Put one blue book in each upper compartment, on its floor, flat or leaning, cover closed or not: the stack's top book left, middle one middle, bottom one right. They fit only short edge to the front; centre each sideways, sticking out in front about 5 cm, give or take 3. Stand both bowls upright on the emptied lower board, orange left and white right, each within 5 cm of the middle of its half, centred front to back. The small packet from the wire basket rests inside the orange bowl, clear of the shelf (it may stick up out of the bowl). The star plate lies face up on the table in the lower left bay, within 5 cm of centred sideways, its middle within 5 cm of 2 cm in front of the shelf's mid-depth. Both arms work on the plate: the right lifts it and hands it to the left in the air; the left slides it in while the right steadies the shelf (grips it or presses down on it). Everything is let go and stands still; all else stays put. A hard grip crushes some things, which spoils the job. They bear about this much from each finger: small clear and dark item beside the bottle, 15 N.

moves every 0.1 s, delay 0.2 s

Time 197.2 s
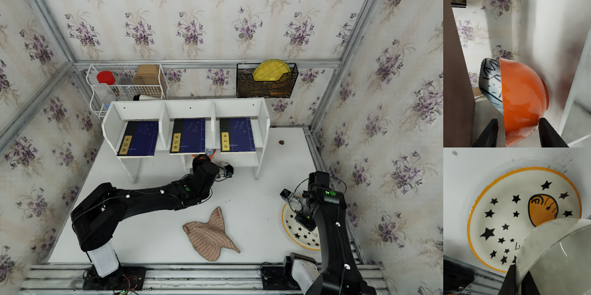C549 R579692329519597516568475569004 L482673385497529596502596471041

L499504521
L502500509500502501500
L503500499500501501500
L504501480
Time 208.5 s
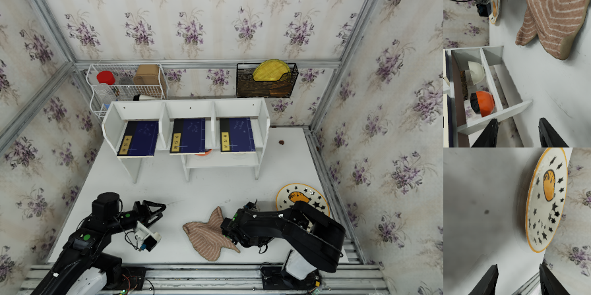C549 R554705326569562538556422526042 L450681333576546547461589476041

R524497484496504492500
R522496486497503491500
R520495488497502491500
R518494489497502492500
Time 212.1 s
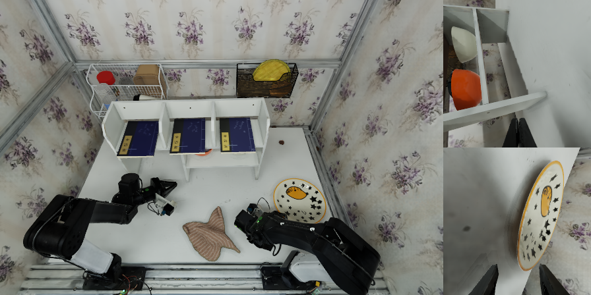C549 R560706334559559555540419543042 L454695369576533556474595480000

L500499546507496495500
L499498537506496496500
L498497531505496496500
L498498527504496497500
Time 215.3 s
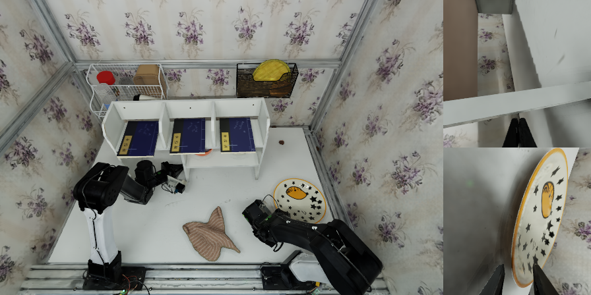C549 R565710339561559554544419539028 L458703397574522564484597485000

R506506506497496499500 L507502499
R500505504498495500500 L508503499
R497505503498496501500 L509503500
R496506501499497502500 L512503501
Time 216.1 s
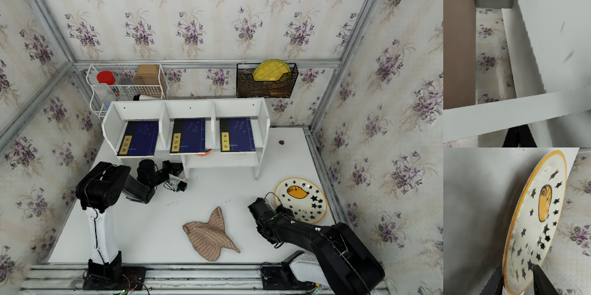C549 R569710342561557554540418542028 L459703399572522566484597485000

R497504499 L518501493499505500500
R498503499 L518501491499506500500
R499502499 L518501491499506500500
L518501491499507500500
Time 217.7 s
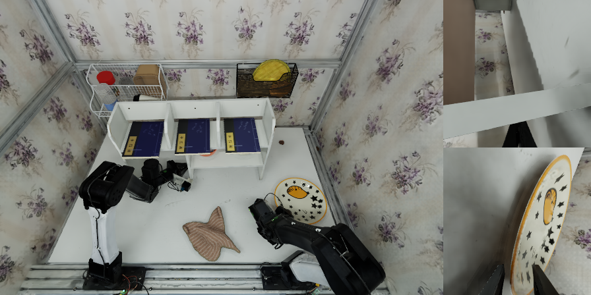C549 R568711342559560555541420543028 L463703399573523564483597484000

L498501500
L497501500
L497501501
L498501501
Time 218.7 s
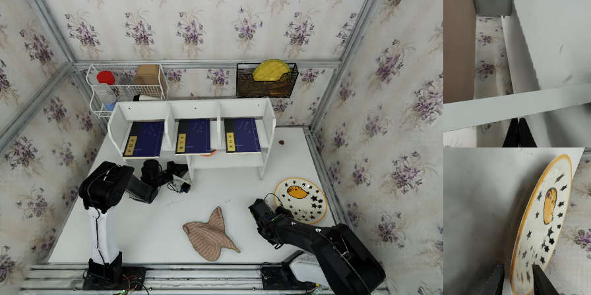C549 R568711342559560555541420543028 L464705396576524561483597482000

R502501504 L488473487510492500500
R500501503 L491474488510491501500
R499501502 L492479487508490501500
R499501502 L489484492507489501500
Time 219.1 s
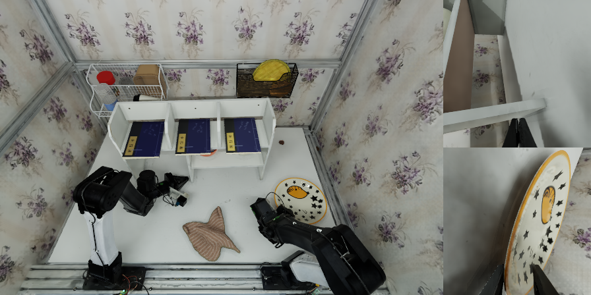C549 R569711342560559554541419543028 L463706382578526556482596480000

R499501502 L499486504506489501500
L507486517506488501500
L506487518505488501500
L505487523505489501500
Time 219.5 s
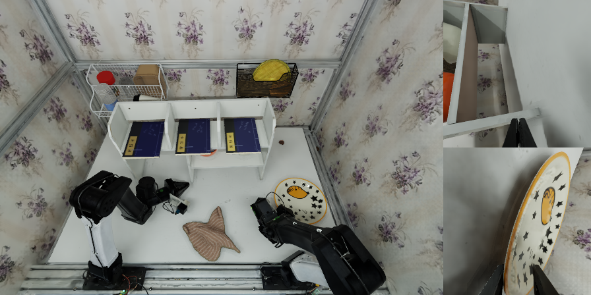C549 R569711343559559554541420543028 L466706374579526555482596481000

L500488528504488501500
L498489528504489501500
L494493528503489501500
L490496528502489501500
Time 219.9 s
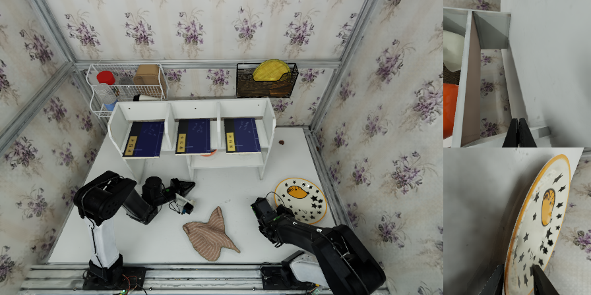C549 R569711343559560555541420543028 L471704374579525555482597482000

L487498528502489501500
L485497528502489501500
L484497527502490501500
L483496527502490501500
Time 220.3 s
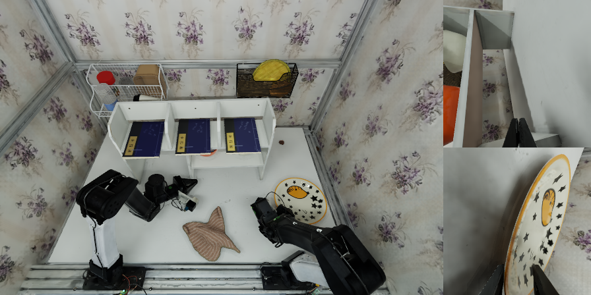C549 R569711343559560555541420543028 L474703377580524555482597484000

L482495528502490501500
L483496524502490502500
L485496522502490502500
L485497519502491502500
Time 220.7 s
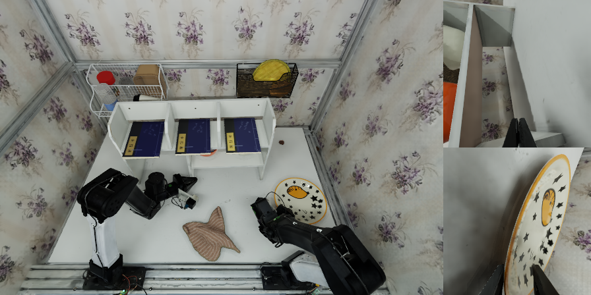C549 R569711343559560555541420543028 L473703379580524556483597483000

L485496519503491502500
L486495520503491502500
L485495520503490502500
L487496518503491502500
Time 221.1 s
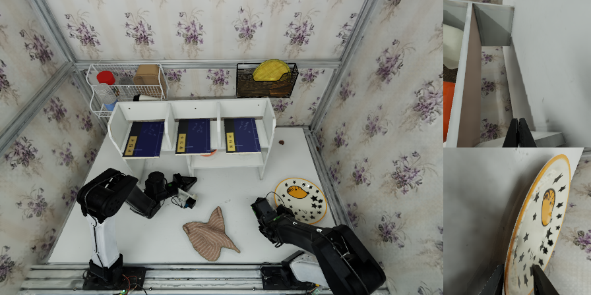C549 R569711343559560555541420543028 L473703380579524556483597483000

L490498512503493502500
L492497511502494501500
L492497510502494501500
L492498510502494501500
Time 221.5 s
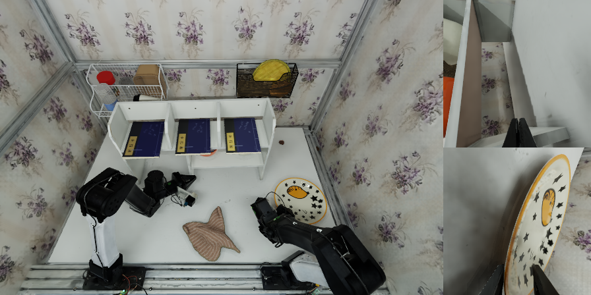C549 R569711343559560555541420543028 L472703382578524557482597483000

L492498510502494501500
L493497509502494500500
L494497508501495500500
L495497506501497500500
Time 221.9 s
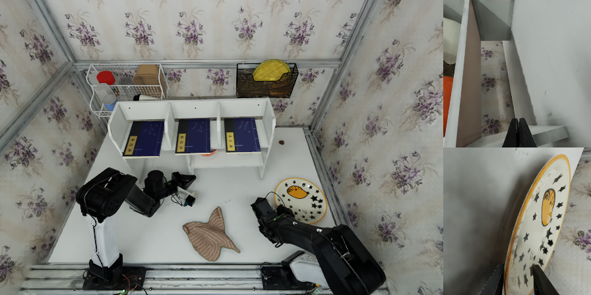C549 R569711343559560555541420543028 L471703382577524559482597484000

L497497504
L498497502
L500497501
L501497499
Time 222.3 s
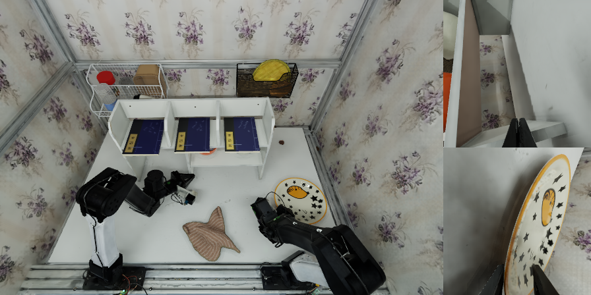C549 R569711343559560555541420543028 L470703384575525562482597483000

L502498499
L502498499
L502498499
L502498499
L502498499
L502498499
L502498499
L502498499
R500500500501500500472 L502498499501501499540
R500500500500500500472 L502498499500501499540
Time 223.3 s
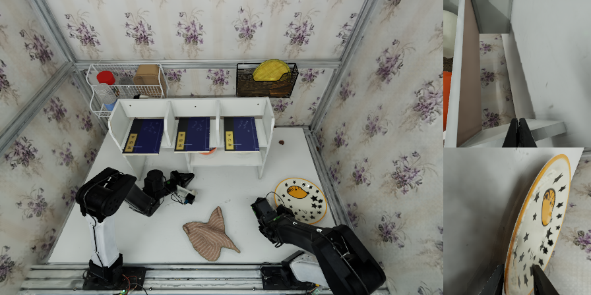C549 R569711343559560555541420543028 L470703384574525562482597483000

R500500500501500500489 L501498499501500499528
R499502499499500501495 L501497500
R498502499499500501495 L501498499
R498502499499500501495 L501498499
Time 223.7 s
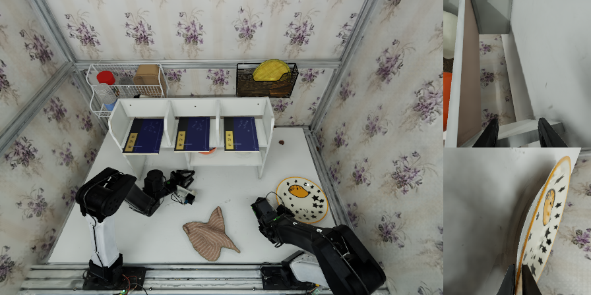C549 R569711343560558555540419542006 L470703384574525562482597483040

R498502499 L501498499
R499502499
R499497499 L497501484498501501500
R499492499 L494502469495502502500
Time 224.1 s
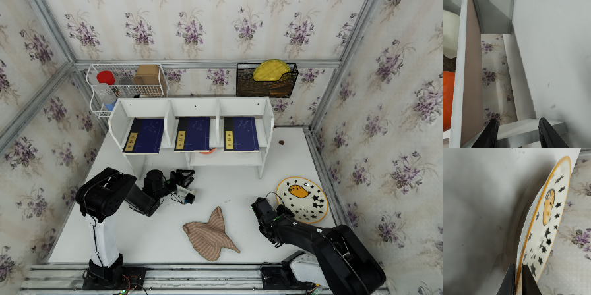C549 R569711343560558555540419542006 L470702385574524563482597484041

R499491500 L494503466494502502500
R499484500503500498495 L496504457492506504500
R499478502506500495495 L497510450488509506500
R499473503508500493495 L495515443485510508500
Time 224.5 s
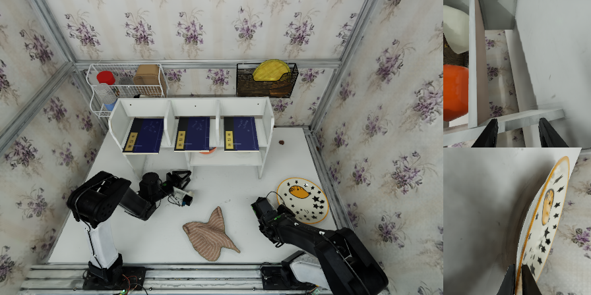C549 R570709342560559554541420543006 L466699381572522566483597485041

R500465505510500491495 L495515440484512509500
R500460505512500489496 L495516438483513509500
R501464505511500490497 L497522446484512509500
R503467507512502491497 L497523444483513509500
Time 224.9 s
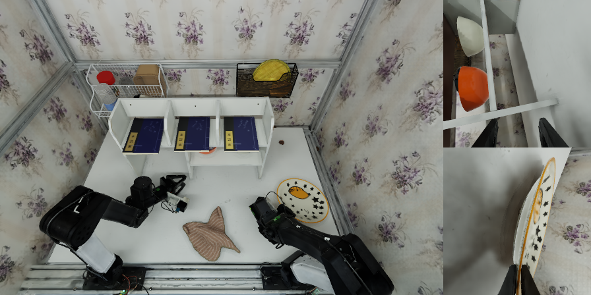C549 R569705341561555556537417541004 L462693371571526565480597483041

R505471509511503492497 L496524443482513509500
R504474509511503493497 L494521439482513509500
R503474510511502493497 L495518438483513509500
R503474511511502494497 L496518441484513509500
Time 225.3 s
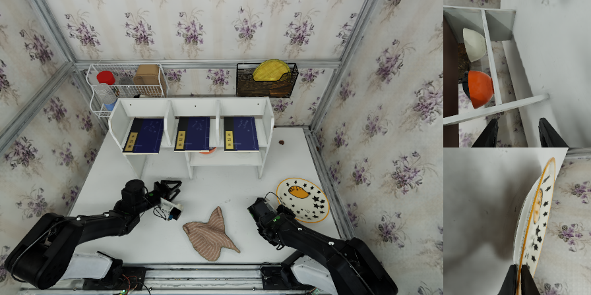C549 R569703340562554557535416542004 L459689361572531562476595480041

R503474511511502494497 L496519443484513509500
R503476510510502494497 L496522445483513509500
R504482507508502494497 L497524449483513508500
R504488504506501494497 L499524453483513507500
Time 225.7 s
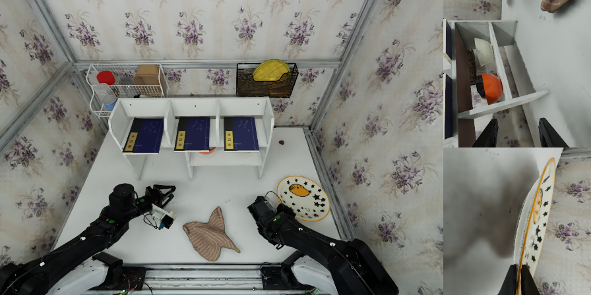C549 R568700342563551559534414538004 L456682351572534560471594482041

R503492502504501496497 L502519460486512506500
R502495501502501497497 L504514465488512505500
R502499500 L505512469490511504500
L505510471491511503500
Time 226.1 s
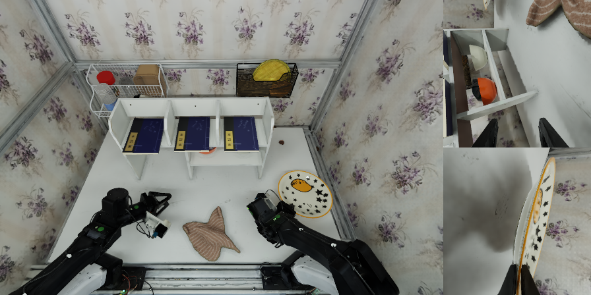C549 R569697343565545561531411533004 L453682344572540557466592478041

L505510472491511502500
L506509473492511502500
L506507473493511502500
L507508475493511501500
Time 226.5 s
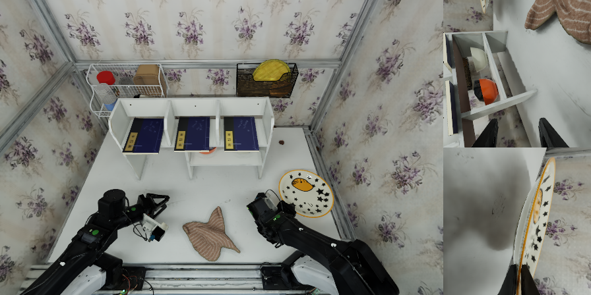C549 R569696343566544561530410532004 L452680341572541556465591478041

L507510477492511501500
L508513479492510501500
L508512480492510501500
L509511480493510501500
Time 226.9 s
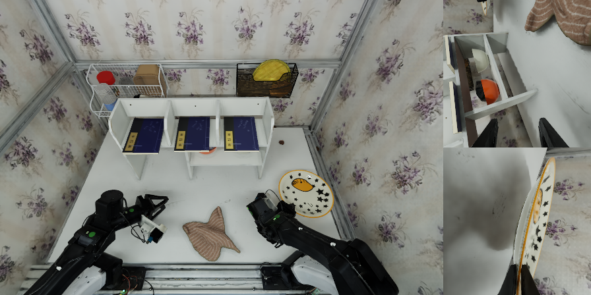C549 R569696343566544561530410532004 L451679340572542556464591479041

L508511480493510500500
L507510483493509500500
L506508486495507500500
L504506490496505500500
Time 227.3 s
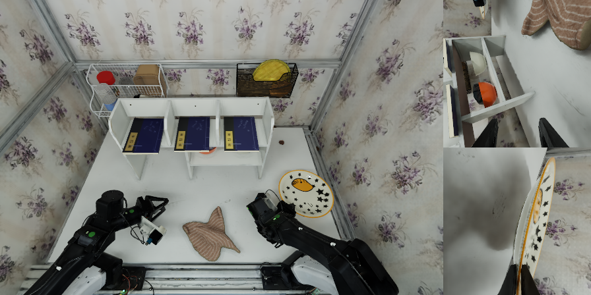C549 R569696343566544561530410532004 L452680338573544552463590478041

L503503494498503500500
L502502497
hold
hold
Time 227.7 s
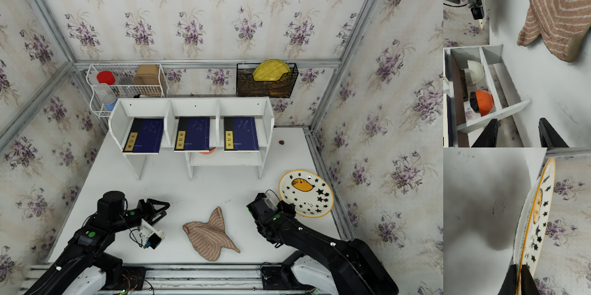C549 R569696343566544561530410532004 L453682335576545547461589476041

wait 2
R490498490497493498497
R480496481494487495497
R470492477495482496497
R468488478498483498497
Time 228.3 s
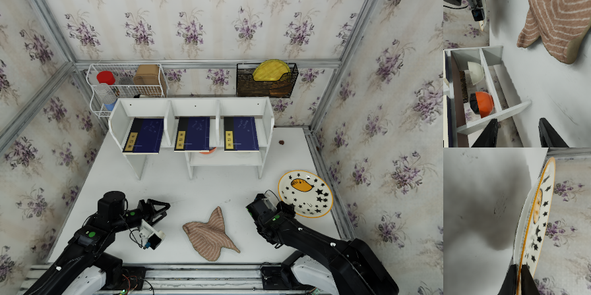C549 R569696343566544561529410533004 L453682335576545546461589476041

R469487480501484500497
R469488481502484501497
R470490482502484501497
R470491484503483502497
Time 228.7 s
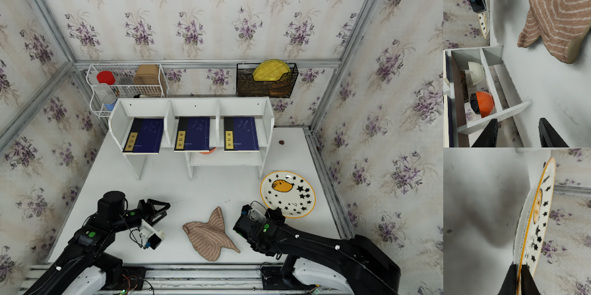C549 R555694338549545575519411542004 L453682335576545546461589477041

R470492487503483502497
R469492490503482502497
R467491494503482503497
R464491496503480503497
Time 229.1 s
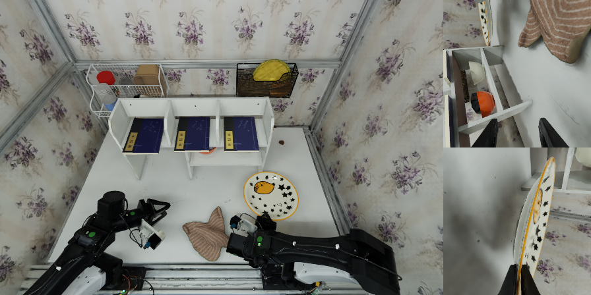C549 R541692332527545585512411543004 L453682335576545546461589477041

R463491497503479502497
R462493497502477500497
R464496498502476498497
R464499498501475497497
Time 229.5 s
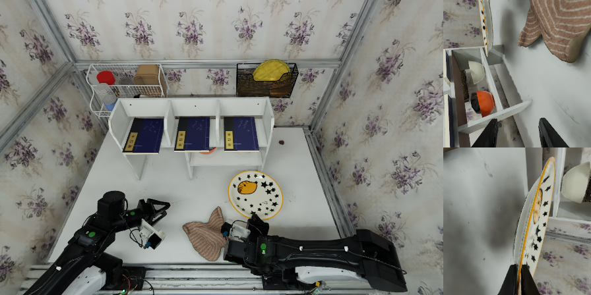C549 R531690331509544589510410543004 L453682335576545547461589477041

R461499497501474497497
R459497497502473498497
R456496498502471499497
R455494499502471500497
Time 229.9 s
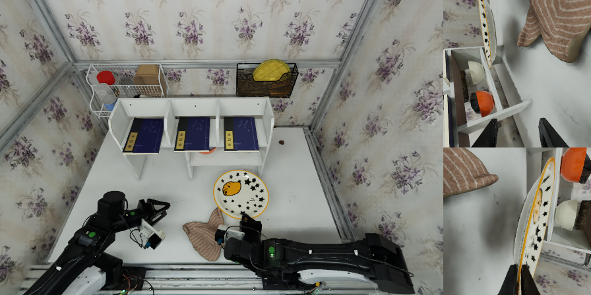C549 R522689331490543590500410543004 L453682335576545547461589477041

R457494501503471499497
R458494501504471498497
R459494500504472500497
R461493499503474501497
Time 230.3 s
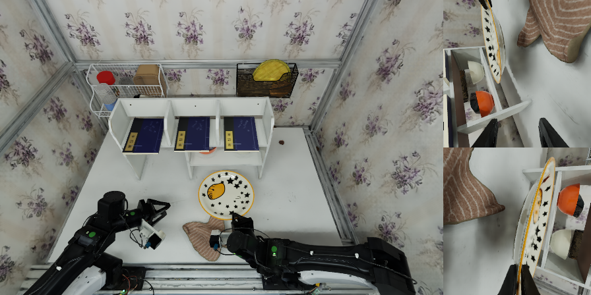C549 R512689332470543585484410540004 L453682335576545547461589477041

R463490498503477504497
R468489497502480506497
R471489497502483506497
R475489498502485506497
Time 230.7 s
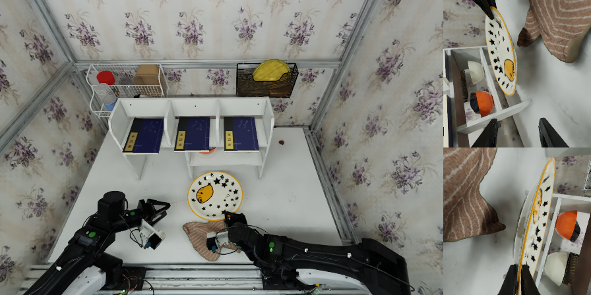C549 R505691334458545579472411536004 L453682335576545547461589476041

R476490500502486506497
R477488501502487506497
R477487501503487506497
R477485500503488507497
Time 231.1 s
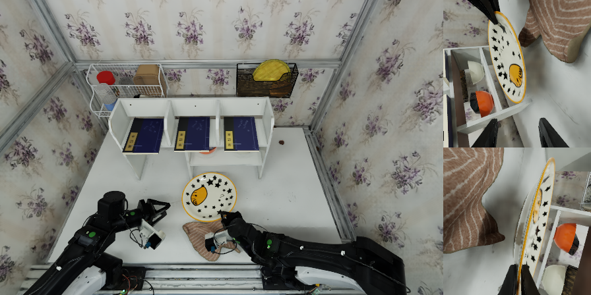C549 R502692335452546574467412534004 L453682335576545547461589476041

R479482499503489508497
R481480498503491509497
R483479498503493510497
R483480498503493510497
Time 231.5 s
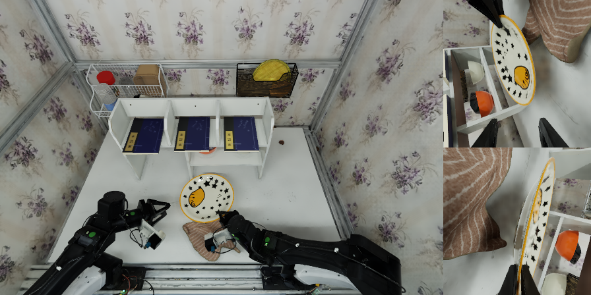C549 R500694335449548571463413532004 L453682335576545547461589476041

R484480498503494510497
R484481498502494509497
R487483498502495508497
R490485499502496507497
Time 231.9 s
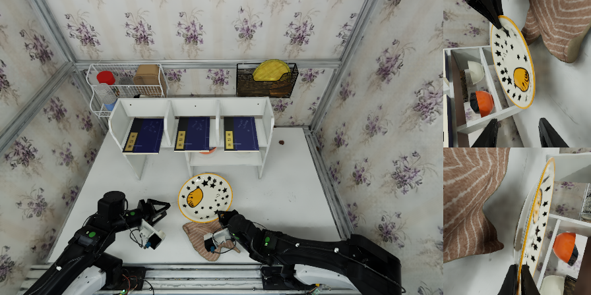C549 R499693335447547571464412531004 L453682335576545547461589476041

R493487500502498505497
R496490501501499504497
R498494501
R499497501
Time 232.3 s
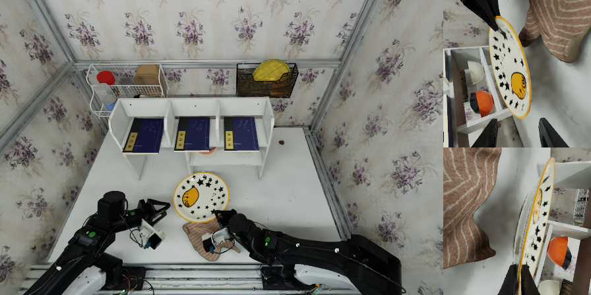C549 R496690335442543569467410528004 L453682335576545547461589476041

hold
hold
R501502500
R501502500
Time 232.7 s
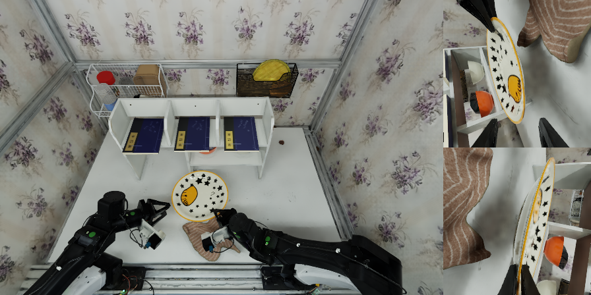C549 R495688335440541569469409528004 L453682335576545547461589476041

R501502500
R501502500
R501502500
R501502500
R501502500
R501502500 L505502507503499498495
R501502500 L510504515506499496495
R501502500 L514507518505499496500
R501502500 L515502519505498497500
R501502500 L514494518507497497500
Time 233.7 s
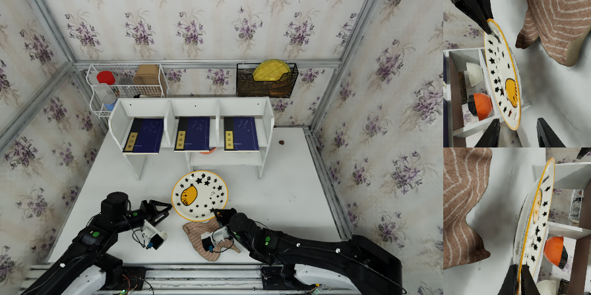C549 R495688335440541569469409528004 L454684335577545546462589477037

R501502500 L512492515507497497500
L508495513505497497500
L506497510503498498500
L505498509502498499500
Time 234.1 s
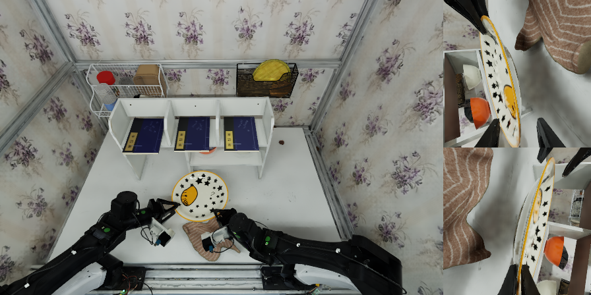C549 R495688335440541569469409528004 L459688338577544546462590477037

L506498507
L507499506502499499500
L505496506
L502496506
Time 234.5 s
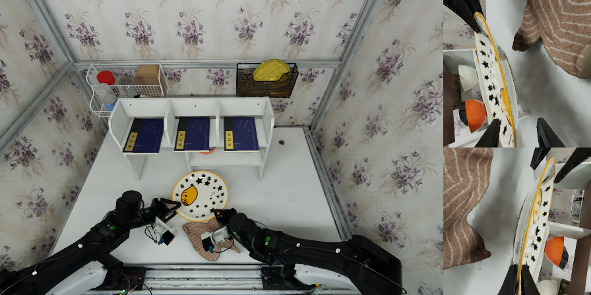C549 R495688335441542569469409528004 L461690340577545545462589475037

L500495505502498499500
L500495504
L500495503
L500495503
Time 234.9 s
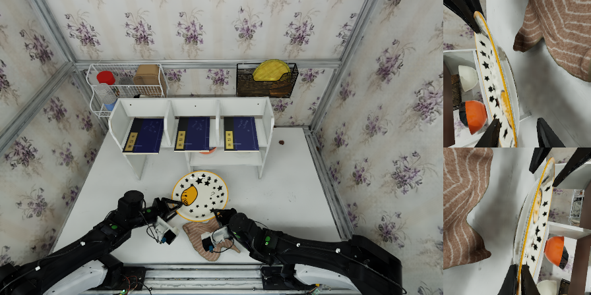C549 R495688335441542569469409528004 L462691341577545546462589476037

L500495503
L500495502
L501495502
L501496502
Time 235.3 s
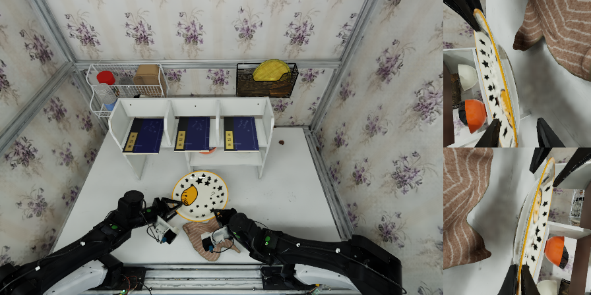C549 R496689335441542569469409528004 L462691341576545546462589475037

L501497501
L501497501
L501498501
L501498501
